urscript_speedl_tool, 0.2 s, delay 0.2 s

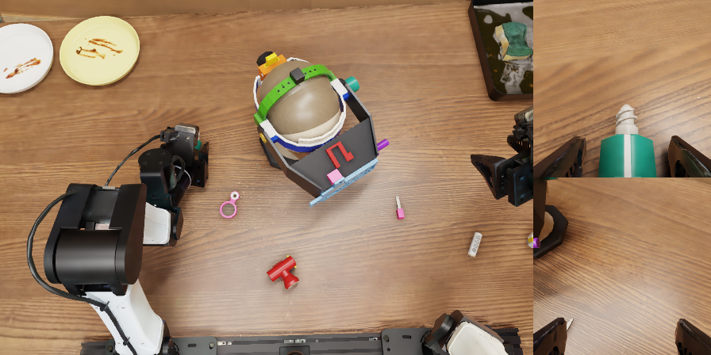R 345 667 271, -35 65 68, 89 0 46, 65. L -179 872 374, 18 49 86, 98 0 -20, 51. Camera 888, -3 94 33, 100 3 0

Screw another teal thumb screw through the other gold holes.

speedl(in_tool([0.000, 0.000, 0.000, 0.00, 0.00, 0.00]), a=5) # right
rq_move(76) # right
speedl(in_tool([0.003, 0.004, -0.002, 0.00, 0.00, 0.00]), a=5) # left
rq_move(113) # left
